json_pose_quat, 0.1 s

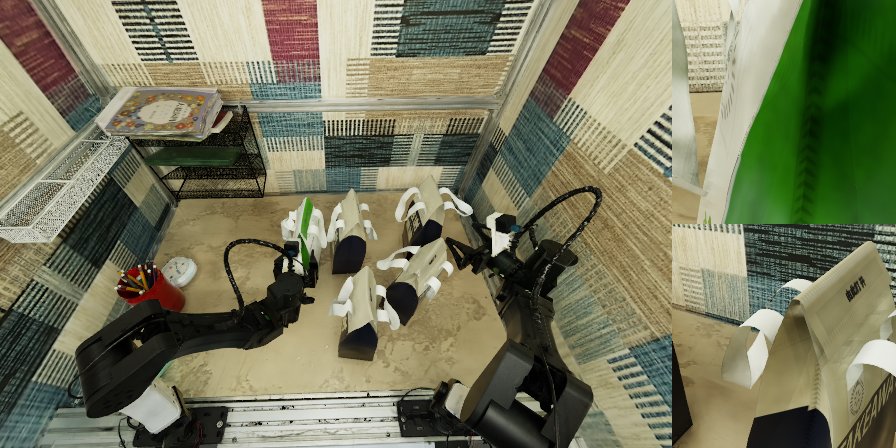R 354 -386 246, 86 49 -12, 49 -87 -2, 91. L 367 30 161, 98 -11 -16, -11 -99 -1, 62. Camera -46 -61 794, 63 -1 -78, -3 -100 -1
{"right": {"position": [0.354, -0.386, 0.246], "rotation": [0.176, -0.724, -0.184, -0.641], "gripper": 0.091}, "left": {"position": [0.367, 0.030, 0.161], "rotation": [0.033, 0.762, -0.043, 0.646], "gripper": 0.062}}

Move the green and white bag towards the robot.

{"right": {"position": [0.353, -0.385, 0.249], "rotation": [0.174, -0.725, -0.183, -0.641], "gripper": 0.087}, "left": {"gripper": 0.054}}
